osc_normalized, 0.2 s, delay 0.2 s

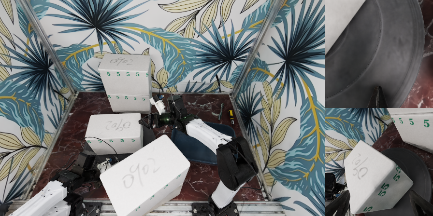R 357 12 213, 23 88 -42, 66 -46 -59, 94. L 160 187 34, 35 -45 -82, -82 -58 -3, 0. Camera -109 -55 877, 63 -1 -78, 0 -100 2

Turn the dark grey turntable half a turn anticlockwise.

[0.000, 0.000, 0.000, 0.000, 0.000, 0.000, -1.00, -0.019, -0.057, -0.011, -0.031, 0.009, -0.025, 1.00]
